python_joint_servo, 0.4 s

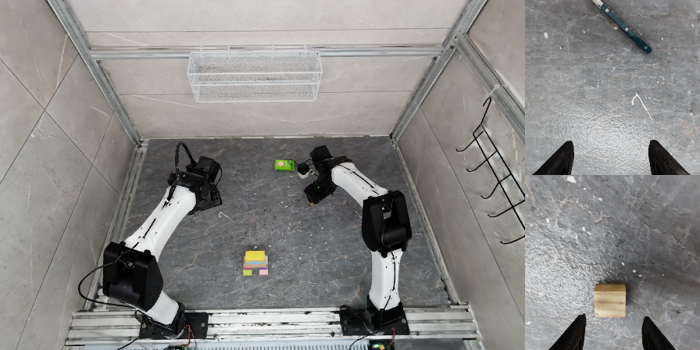R joints 17 122 94 -54 -3 -20, 422 -171 41, 11 9 -99, 59 -81 0, 48. L joints -18 93 78 -60 -12 -37, 345 228 146, 29 12 -95, 35 -94 -1, 61. Camera -86 39 964, 55 -1 -83, -2 -100 0
right.servo_j([0.294, 2.132, 1.647, -0.947, -0.051, -0.347])
right.gripper.move(0.048)
left.servo_j([-0.322, 1.625, 1.364, -1.056, -0.213, -0.646])
left.gripper.move(0.061)

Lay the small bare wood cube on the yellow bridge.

right.servo_j([0.302, 2.150, 1.669, -0.950, -0.051, -0.348])
right.gripper.move(0.049)
left.servo_j([-0.319, 1.629, 1.376, -1.051, -0.217, -0.642])
left.gripper.move(0.060)
